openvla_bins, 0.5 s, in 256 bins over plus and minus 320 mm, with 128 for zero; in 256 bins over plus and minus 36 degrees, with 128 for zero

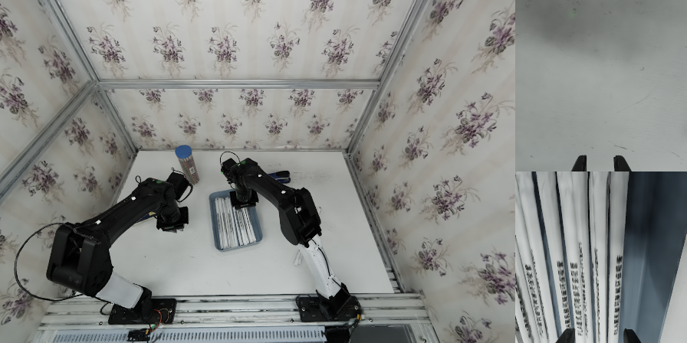R -53 149 911, -2 64 77, 97 -16 17, 29. L -289 211 824, -2 65 76, 97 -16 16, 16. Camera 861, 1 -65 -76

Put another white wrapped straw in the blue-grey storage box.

135 127 127 128 134 134 84 128 128 128 128 128 128 47
